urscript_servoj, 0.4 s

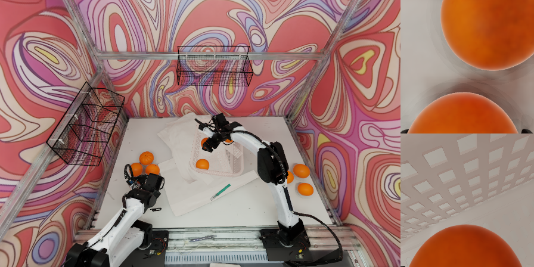R joints 30 135 114 -42 -17 -24, 471 14 72, 26 47 -84, 84 -53 -4, 90. L joints -17 52 22 -46 -27 -60, 170 333 39, 33 37 -87, 74 -67 0, 77. Camera -119 65 881, 63 -1 -77, -1 -100 0
servoj([0.5181, 2.3522, 1.9980, -0.7325, -0.2917, -0.4159]) # right
rq_move(9) # right
servoj([-0.2969, 0.9132, 0.3869, -0.8040, -0.4726, -1.0518]) # left
rq_move(44) # left

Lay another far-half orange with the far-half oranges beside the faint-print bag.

servoj([0.5248, 2.3586, 2.0013, -0.7262, -0.2855, -0.4218]) # right
rq_move(8) # right
servoj([-0.2986, 0.8968, 0.3893, -0.7995, -0.4731, -1.0525]) # left
rq_move(42) # left
